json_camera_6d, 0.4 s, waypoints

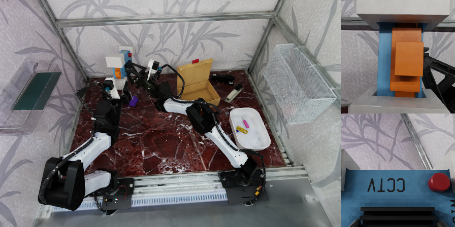R -189 -216 828, -69 -63 -35, 12 -58 81, 64. L -231 -132 792, 2 -90 44, 100 0 -4, 66. Camera 872, -2 -57 -82
{"right": {"position": [-0.189, -0.216, 0.828], "rotation": [0.711, -0.516, -0.478, 0.124, -0.576, 0.808], "gripper": 0.064}, "left": {"position": [-0.231, -0.132, 0.792], "rotation": [-0.033, -0.443, -0.896, 0.999, 0.002, -0.038], "gripper": 0.066}}

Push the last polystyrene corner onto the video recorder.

{"right": {"position": [-0.188, -0.215, 0.827], "rotation": [0.711, -0.507, -0.487, 0.123, -0.591, 0.797], "gripper": 0.022}, "left": {"position": [-0.230, -0.133, 0.791], "rotation": [-0.033, -0.435, -0.900, 0.999, 0.002, -0.037], "gripper": 0.089}}
